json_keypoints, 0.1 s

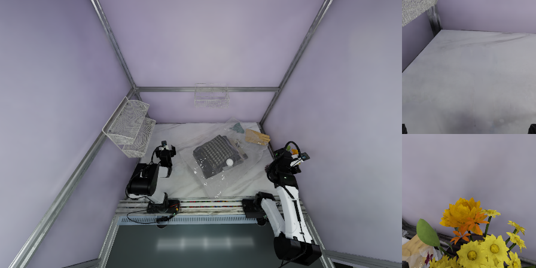R 202 -461 271, 49 -82 -30, -86 -41 -30, 93. L 386 340 109, 91 30 -29, 29 -95 -9, 94. Camera -122 71 901, 63 -1 -78, -1 -100 0
{"right": {"points": [143.0, -362.7, 306.9, 250.9, -437.9, 288.4, 153.3, -484.2, 254.4]}, "left": {"points": [277.2, 303.8, 143.6, 402.7, 286.2, 103.7, 369.5, 394.6, 114.0]}}

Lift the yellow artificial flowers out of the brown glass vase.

{"right": {"points": [147.9, -362.5, 303.2, 259.3, -432.2, 284.6, 164.1, -483.2, 250.4]}, "left": {"points": [277.2, 303.8, 143.6, 402.7, 286.2, 103.8, 369.5, 394.6, 114.1]}}
